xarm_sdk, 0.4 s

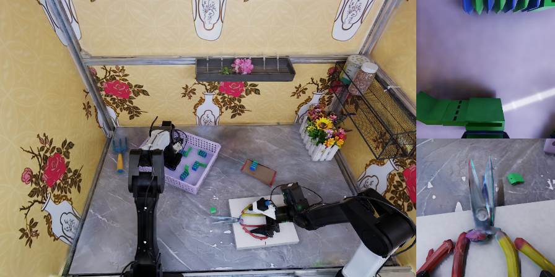R 227 -39 40, 1 87 -49, 100 -1 0, 84. L 466 308 26, 6 -3 -100, -32 -95 1, 21. Camera -147 113 910, 67 3 -74, 4 -100 0
right.set_servo_cartesian([227.0, -38.7, 40.4, -179.7, -60.5, 89.1])
right.set_gripper_position(780)
left.set_servo_cartesian([465.5, 308.4, 26.2, 179.5, -4.0, -18.9])
left.set_gripper_position(197)

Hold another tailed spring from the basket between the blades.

right.set_servo_cartesian([226.9, -38.9, 40.4, -179.6, -60.4, 89.0])
right.set_gripper_position(788)
left.set_servo_cartesian([452.9, 303.1, 90.6, 176.1, -5.2, -17.6])
left.set_gripper_position(151)
